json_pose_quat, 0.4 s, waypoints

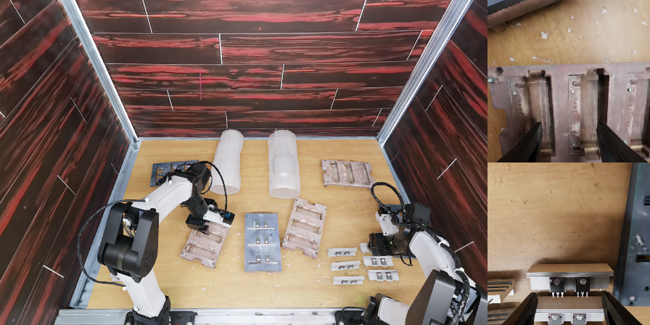R 213 -387 47, 28 0 -96, 0 -100 0, 61. L 283 179 65, -10 -24 -97, -95 32 2, 50. Camera -111 57 890, 63 0 -78, 0 -100 -1
{"right": {"position": [0.213, -0.387, 0.047], "rotation": [0.001, -0.990, 0.001, -0.143], "gripper": 0.061}, "left": {"position": [0.283, 0.179, 0.065], "rotation": [0.109, 0.581, -0.804, 0.069], "gripper": 0.050}}

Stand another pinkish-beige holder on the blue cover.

{"right": {"position": [0.214, -0.388, 0.021], "rotation": [0.002, -0.990, 0.001, -0.139], "gripper": 0.062}, "left": {"position": [0.284, 0.178, 0.043], "rotation": [0.106, 0.579, -0.805, 0.073], "gripper": 0.051}}
